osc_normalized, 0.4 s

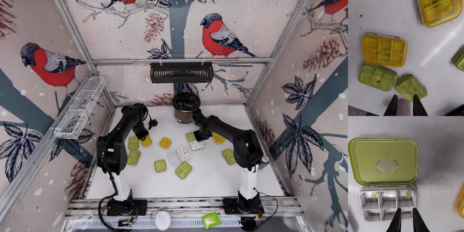R 380 -127 53, 17 -1 -99, 29 -95 6, 13. L 354 251 123, -2 0 -100, -81 -59 1, 18. Camera -118 50 887, 65 0 -76, -1 -100 -1

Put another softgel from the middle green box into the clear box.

[0.002, -0.003, -0.049, -0.004, 0.020, 0.003, 0.71, 0.000, 0.000, 0.000, 0.000, 0.000, 0.000, 0.59]
